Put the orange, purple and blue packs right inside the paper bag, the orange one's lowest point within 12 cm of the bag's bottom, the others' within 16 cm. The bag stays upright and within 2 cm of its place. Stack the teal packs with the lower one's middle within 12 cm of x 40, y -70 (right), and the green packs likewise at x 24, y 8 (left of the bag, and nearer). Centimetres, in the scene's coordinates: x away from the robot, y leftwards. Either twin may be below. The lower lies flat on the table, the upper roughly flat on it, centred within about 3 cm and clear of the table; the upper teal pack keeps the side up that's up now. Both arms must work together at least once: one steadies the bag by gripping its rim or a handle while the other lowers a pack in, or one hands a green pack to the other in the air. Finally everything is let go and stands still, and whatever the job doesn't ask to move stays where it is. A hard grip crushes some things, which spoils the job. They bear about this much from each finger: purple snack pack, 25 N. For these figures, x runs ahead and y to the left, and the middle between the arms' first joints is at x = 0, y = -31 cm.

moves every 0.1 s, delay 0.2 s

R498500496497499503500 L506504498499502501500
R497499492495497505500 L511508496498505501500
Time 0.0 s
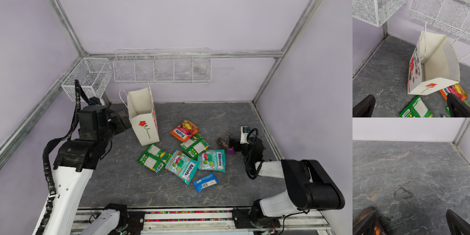C550 R590682364503542591600496499097 L433614343485552584593479530098

R494497485491495510495 L527520489496512504500
R492493481489494514495 L538528483494517505500
R489494477485492517493 L552536476492523508493
R485497476482491519495 L557539474492526509493
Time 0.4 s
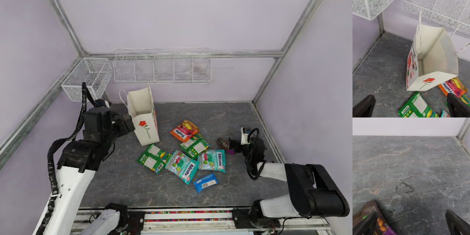C550 R589682361499547588600500501094 L438618342490555583595481524098

R483498474480490521493 L560544474491527510492
R481500470478489522495 L559546474490527511500
R480500467477489523493 L559545475491527511495
R479499465476488524495 L559545476491527511500
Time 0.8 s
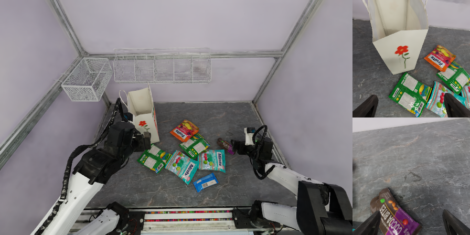C550 R588680355486558580599516506086 L459632333511563577599489495089

R477498463475487526491 L559547477491527511494
R477496462475487527493 L562545478492527509500
R475496462475486528490 L564543478492528507494
R474498461473485529493 L567543477492529506500
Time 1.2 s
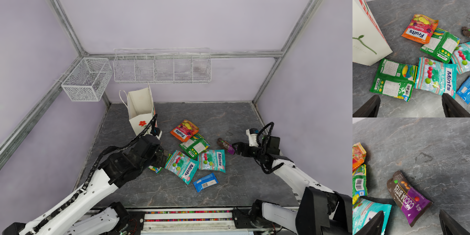C550 R585679346464570562591540508074 L481651323525577559592499461082

R474499462473484530489 L569543477491530506495
R475497464473484531492 L570544476491531505500
R475496467474485531488 L570542476491531505494
R474495469476486530492 L572536476491531503500
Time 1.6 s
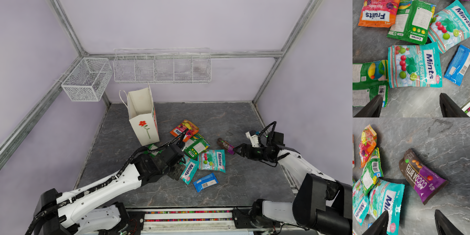C550 R581681339444572542580559504063 L498665315531585542579502438077

R472497472479488528491 L569527480492528500495
R472499476482491525495 L565522482493526499500
R471505483487494519500 L552518484494522499500
R471509490492497514500 L544515485495519499500
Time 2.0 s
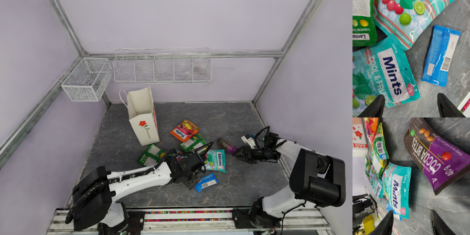C550 R577684333425564518565576497050 L517681308532592522558500418071

R474507495496499510500 L532509488496514499500
R479507496496501509500 L523505492497511499500
R487502498496502508500 L515500495498507498500
R491499498496502507500 L510498497499505498500
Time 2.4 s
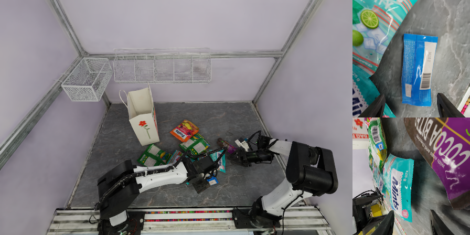C550 R570689330420559510559581496049 L528688304533594511544496410070

R492496496496502507500 L508497497499504499500
R492495494495502507500 L508497498499503499500
R491495492494501507500 L507497498
R491495492494501507500 L506498497
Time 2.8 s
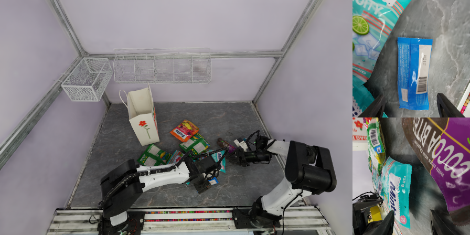C550 R570690332420558512558581497049 L530688303534594510541495409070

R493495492495501506500 L504500497
R495497493495501505500 L502500498
R497498495496501503500
R499499497
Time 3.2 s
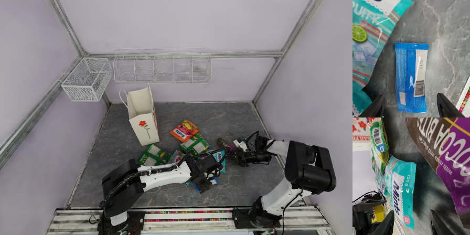C550 R568689330417554511554584494049 L532687303535593509539494408070

hold
hold
hold
hold
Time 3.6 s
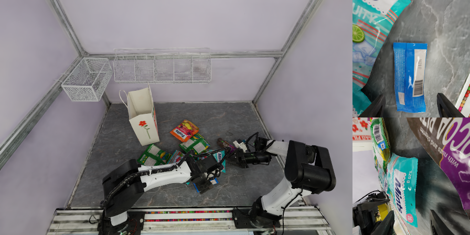C550 R567689330416553510553585492049 L532688303535594508538494408070

hold
R494503502 L501506501
R487505503 L502513501
R480507506 L503520501
R476506510503500499500 L504524502
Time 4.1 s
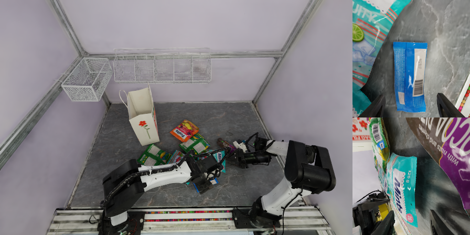C550 R566690329416553508552585490049 L532689303534594508539494408070

R481503513505501499500 L502522501
R488502514506502498500 L500520500
R497501512506502498487 L499517500
R502500510505501497487 L500515500
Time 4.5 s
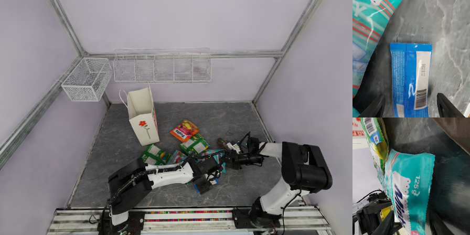C550 R558691329415552507551585489049 L533694303533594507539494408070

R505497509505501497477 L499514500
R507495508505500496483 L498512500
R508495508505500496468 L497510499501499499492
R509496507505500495470 L496510499500499500492
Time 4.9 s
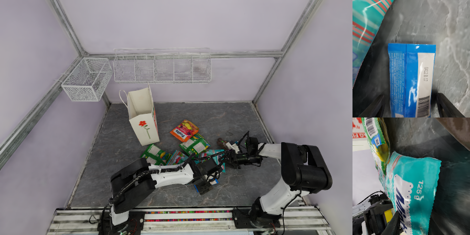C550 R558691329414550508549586489031 L534696303535593508538494408070

R511496507505500494471 L495510498500499500482
R512494506504500493472 L495510497499500501486
R519490506504499492473 L495510497499500501479
R525487504504499491482 L494509496498500502486
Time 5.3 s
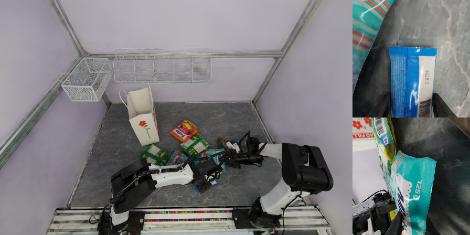C550 R558688329412547508546588489018 L534696304536593510539495408050

R525476503505498493492 L493507495498500502488
R521467501505498495492 L493505495498500502489
R514466500505497496493 L493494495498500502489
R509471499505497497493 L493485495498500502490
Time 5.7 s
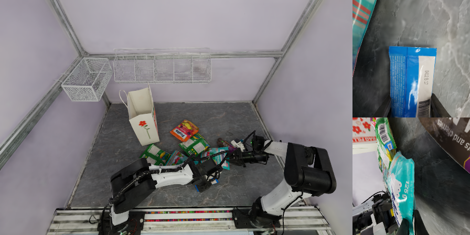C550 R564686330415552509550585487008 L534696304536593510539495408047

R505480499504497498493 L493484495498500502490
R503486501504498499493 L493478496
R503489503505498498493 L496472497
R503490505506498498493 L499468499
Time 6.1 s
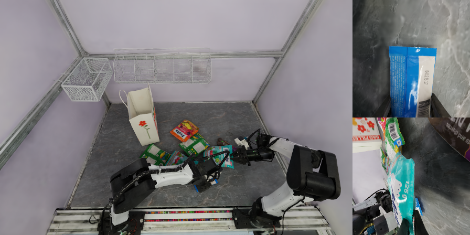C550 R566679329415552508551585487007 L533696303534594508539494408047

R504491506507499498493 L502465501
R504491507507499498493 L505465502502499496490
R503492506506499498493 L505467502502499496490
R502495504504499498493 L505469502502499496490
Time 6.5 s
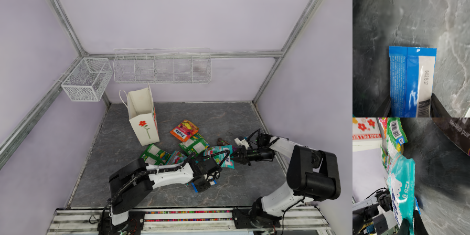C550 R566679329415552508551585488007 L531694302531595507539494408047

R501498501 L504469502502499496490
L504468502502499496490
L505470503502499495490
L505472503502499495490
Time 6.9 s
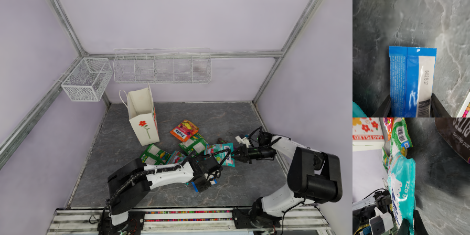C550 R567677330416553509553585493007 L531691302530595506539494408047

L505475502502499495490
L505476502502499495490
L506476503502499495490
L506476503502499495490
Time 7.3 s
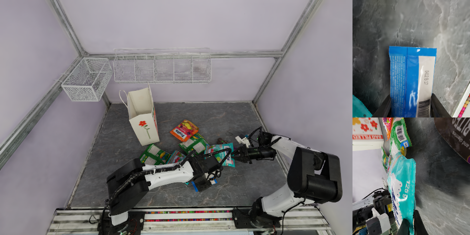C550 R567677330416554509553584493007 L531690302530595506539494408047

L506478503502499495490
L504486502502500496490
L500496500
L499503499
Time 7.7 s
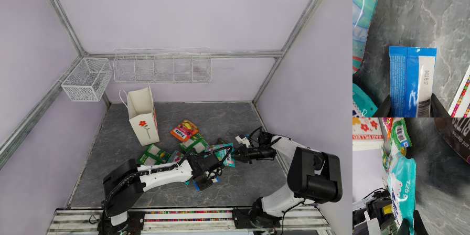C550 R567677330416554509553584493007 L533684303534594508539494408047

L499505499
L499504500
L499504500
L499504500
L499504500
L499504500
L499504500
L499504500
L499504500
L499503500
L500502500
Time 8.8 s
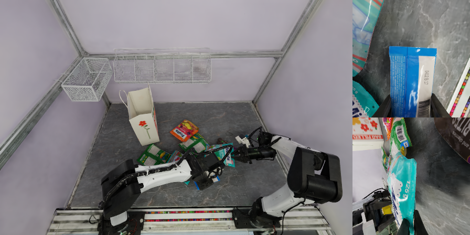C550 R567677330416554509553584493007 L533683303535593508539494408047

hold
hold
hold
hold
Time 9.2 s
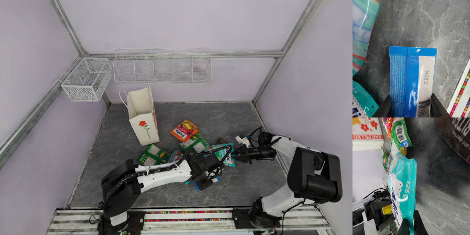C550 R567677330416554509553584493007 L533684303535593508539494408047

hold
R503499503500504501494 L495497503501497500490
R505498506500508501494 L491492506502495500490
R512495513500517501494 L478479513504488498490
R517494518500525502494 L468463521507481495490
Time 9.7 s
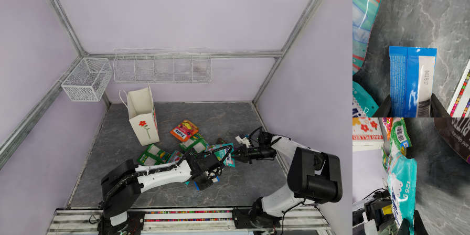C550 R568677330416554510553584492007 L532684303535593509539494408047

R520492523500530503494 L454444530511473493490
R521491527501532504494 L447434538514468491490
R522490530502533504494 L440434541514464492490
R523490532502533504494 L436440539513463494490
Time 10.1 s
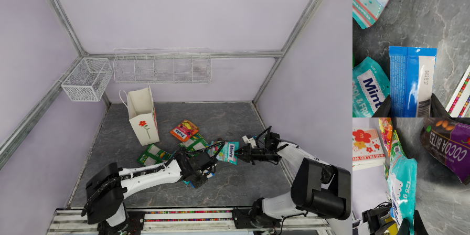C550 R573675333422555529551583479007 L524675307537591520552497415047

R526492535502534503494 L433444538512463496490
R530493537503535502494 L432446536512463496490
R535496539503537500494 L431442536513463496490
R538496541504538499494 L433436537514462494490
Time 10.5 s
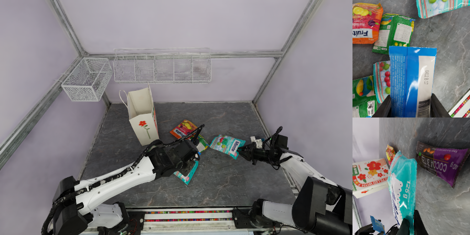C550 R577673339433554551539584463007 L507656319534583544578501437047

R541497543505539498494 L433430538515462493490
R543497544506540497494 L432431537515462493490
R544499544507540496494 L432434534515463493490
R546499545507541495494 L432436531515464494490
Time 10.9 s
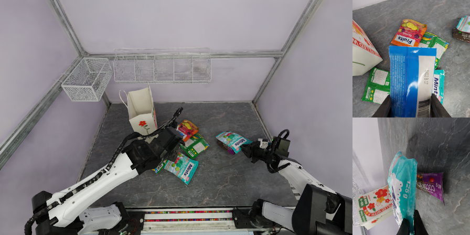C550 R586676346453557568523582447007 L490640330520575563595502468047

R548502545507542494494 L437441526513468495490
R550502544508542494494 L443445522512471495490
R548502540509539493494 L453456518510475496490
R546501538510536493494 L461467515507479498490
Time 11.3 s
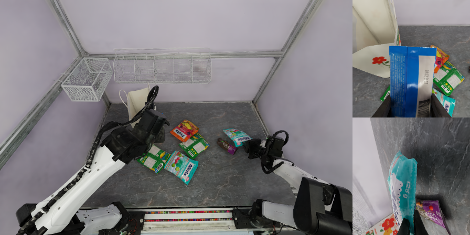C550 R594681355480561576505579438007 L472622341502564576600496501047

R538503531511529493494 L470478510505484499490
R532509523509522494494 L476482507504488500490
R525508516508516495494 L482486503504491500490
R520507510507512496494 L486487501503493500490
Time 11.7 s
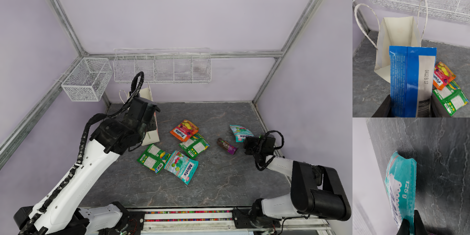C550 R601686362501561580493579440007 L463613346490560580598492518047

R516503506506509496494 L489489501503495501490
R513501504505507496494 L490489501503495501490
R512499503504507496494 L490490501503496501490
R511499503504507496494 L490490501503496501490
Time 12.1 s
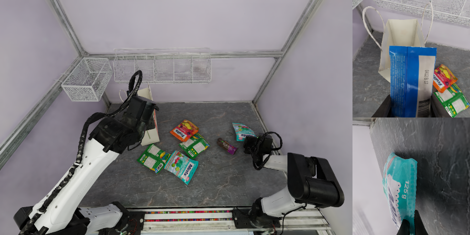C550 R604689365507558581490581443007 L462612346488559580598492520047

R511499503504506496494 L491491500502496500490
R511499503504506496494 L494493500
R509498503503505497494 L497497499
R507497503503504497494
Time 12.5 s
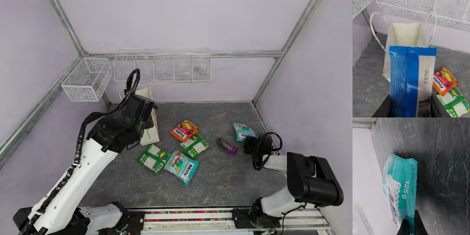C550 R605690365509558581489582443007 L460610346486557581597492523047

R505496503503502498494 L500503500
R502495503503501499494 L501502500
R500495503 L501502500
R499494503
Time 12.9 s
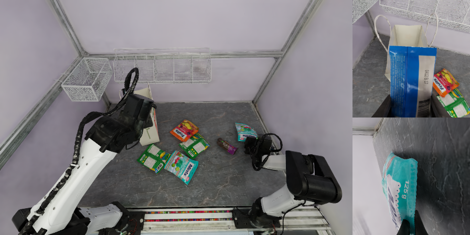C550 R607690365514557581489582444006 L459609346484557581597492524047

R499495503
R499495503
R499495503
R499495503
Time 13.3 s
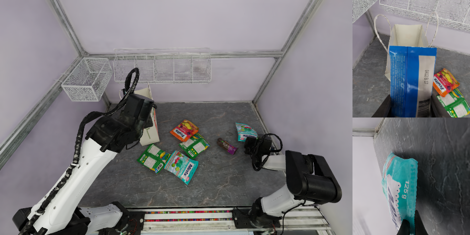C550 R607690365515557581488582445006 L459609346484557581597492525047

R498496502
R498497502
R499497502
R499497501
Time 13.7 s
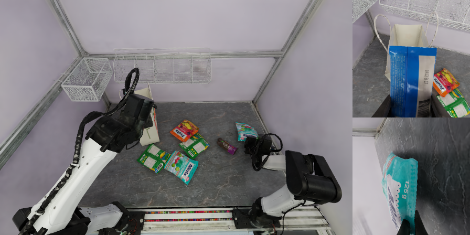C550 R607690365515556582488583445006 L459609346484557581597492525047

R499498501
R499498501
R500498501
R500498501
R500498501
R500501501500500499514 L499501508
R500503501 L497500516498501500490
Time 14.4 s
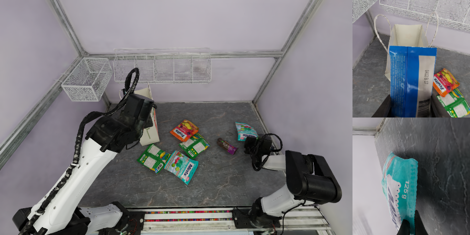C550 R607690365514556582488583446006 L459609346484557581597492525047

R500503501500499499517 L493500533497501499490
R500507498499500499506 L492497547496503498490
R500509496497500500516 L492497554496504497490
R500511493496500500514 L494497556495505497490
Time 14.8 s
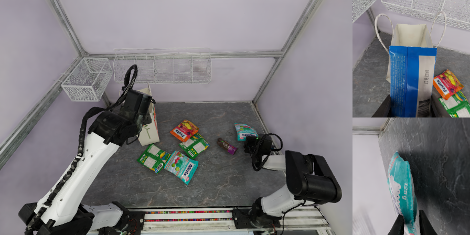C550 R607688366514552584489585449024 L455612354481561577596493529047

R499513487495500500513 L496505554493506496490
R498512482495500500506 L496513551490506496490
R496507473495500500506 L495527543488507498490
R496498469496500500500 L495535537487508500490
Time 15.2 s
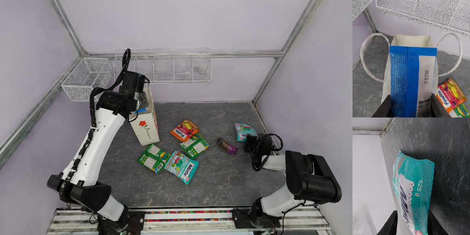C550 R607688366514552584489585449041 L451613371483566573595492530047

R496488473496499499500 L497543527486507499490
R496488477494498499500 L498545522486506498490
R492497481489491496500 L502548513484504494490
R489507482484484492500 L505550507482503491490
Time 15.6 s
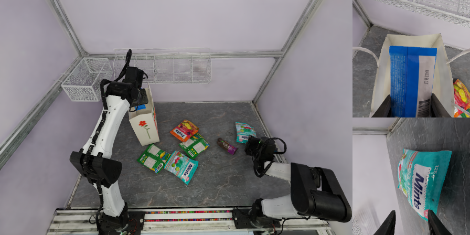C550 R606681361514547587491588454045 L448626384485576563596495529047

R486514485482478489500 L507553502481503490490
R485514488482473486500 L508555499481504489490
R482515490483470484506 L508557498482504489490
R480516490483468483506 L509559498483503489490
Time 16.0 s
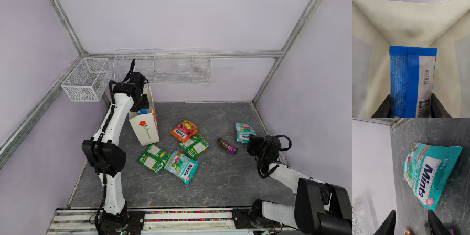C550 R603676358505551586508585448045 L448645387492588546596494528047

R479516490483466483505 L509561494482502491490
R480518489483466482500 L509561493483502493490
R480521488482466482500 L508558491484502495490
R479524486481466483500 L506555490485501496490
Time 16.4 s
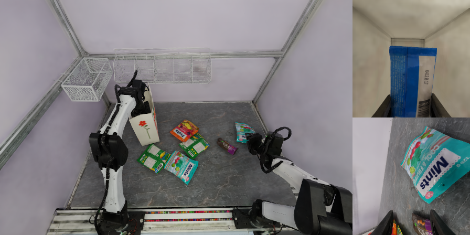C550 R599675359492557582535578448052 L449660386499595532596492527047

R478525484480465483505 L505550491487501497490
R478523484481465483505 L504547491488501497490
R477523482481464483506 L503537492490501497490
R476523481481464483500 L503528493492501498490
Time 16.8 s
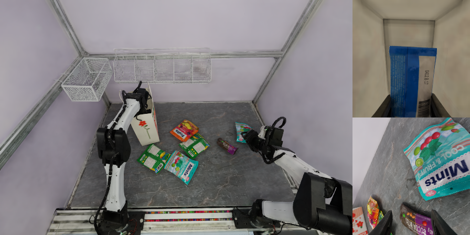C550 R595675360482567572564564457055 L450675383501598518596494528047

R477524480480465484500 L502518495495501498490
R478524479480465484500 L501512495496500498490
R480523478480466483505 L501510495496500498514
R482523477480466482505 L501508495496500498510
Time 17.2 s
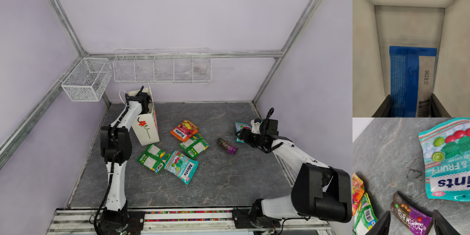C550 R588677362473578556588544481059 L451682382501599513596495528047

R484523476479467482505 L501508495496500498507
R486524475479467481500 L501508495496501499500
R487524474478467481505 L500508495496501499500
R488524473478467480500 L500505496497500499500
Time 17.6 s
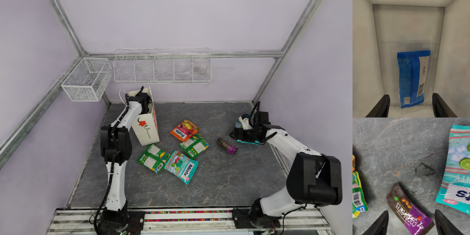C550 R583678363472586543596528505065 L451682382502599513596494528057

R489523473478467480505 L500502496
R490523472478468480500 L500500497
R491522472478468480505 L500499498
R492521472478468479500
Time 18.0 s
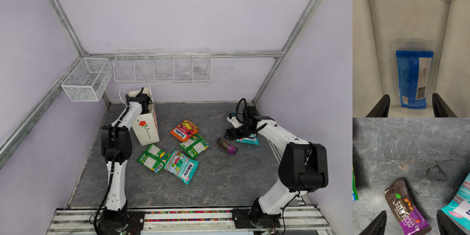C550 R577680364478594527593511535071 L451684381503599511596494528057

R495519471478470480500
R498518471479473481500
R503516470480480484500
R506515470481485487500
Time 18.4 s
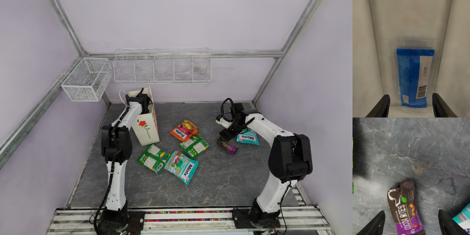C550 R571683364489598516579499562074 L451684381503599510596494528057

R509513471483492491500
R509512472484496493500
R509511473485498495500
R507510474486499495500
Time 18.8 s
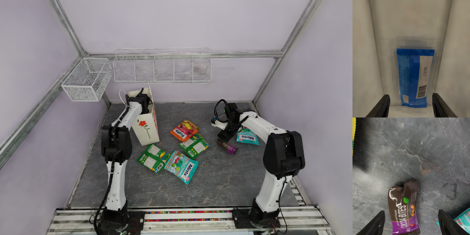C550 R570684364497599511569494572074 L451684381503599510596494528057

R507510474486499496500
R507510474486499496500
R506509476487500497500
R504507479489500497500
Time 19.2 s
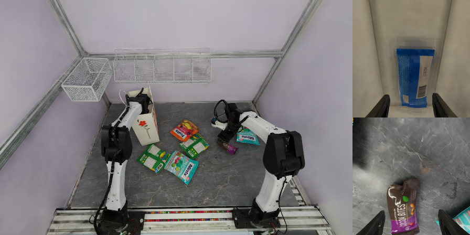C550 R571685363498600508568495573074 L451684381503599510596494528057

R503503483491500498500
R502500487494500499500
R501499492496500500500
R501500495
